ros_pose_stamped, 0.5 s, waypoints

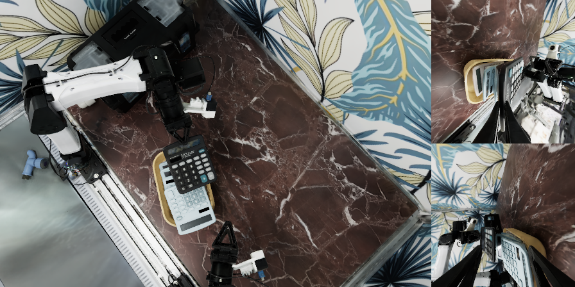R 225 -180 143, 72 62 -31, -18 -26 -95, 74. L 286 83 195, -24 -64 -73, -17 -72 68, 9. Camera 239 -108 923, 14 17 -97, 77 -64 0
right_pose: {position: {x: 0.2253, y: -0.1804, z: 0.1430}, orientation: {x: -0.749, y: 0.307, z: -0.266, w: 0.524}}
right_gripper: {position: 0.0741}
left_pose: {position: {x: 0.2856, y: 0.0831, z: 0.1952}, orientation: {x: 0.923, y: -0.122, z: -0.082, w: 0.356}}
left_gripper: {position: 0.0094}

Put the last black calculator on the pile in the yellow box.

right_pose: {position: {x: 0.2255, y: -0.1805, z: 0.1432}, orientation: {x: -0.749, y: 0.307, z: -0.266, w: 0.524}}
right_gripper: {position: 0.0752}
left_pose: {position: {x: 0.2459, y: 0.0692, z: 0.2087}, orientation: {x: 0.922, y: -0.174, z: -0.070, w: 0.340}}
left_gripper: {position: 0.0000}
